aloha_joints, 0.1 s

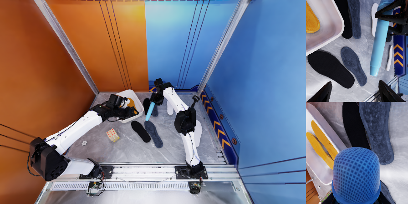R joints 22 134 133 -70 -18 40, 466 -60 160, 20 39 -90, -22 -88 -43, 38. L joints -26 86 71 -39 20 -37, 322 79 202, 36 -56 -75, -5 -81 58, 76. Camera -61 -64 788, 65 0 -76, 0 -100 -1
[-0.462, 1.493, 1.243, -0.676, 0.354, -0.642, 0.83, 0.388, 2.331, 2.316, -1.217, -0.308, 0.700, 0.41]

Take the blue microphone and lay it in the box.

[-0.480, 1.520, 1.246, -0.569, 0.413, -0.600, 0.82, 0.399, 2.260, 2.229, -1.170, -0.382, 0.765, 0.34]
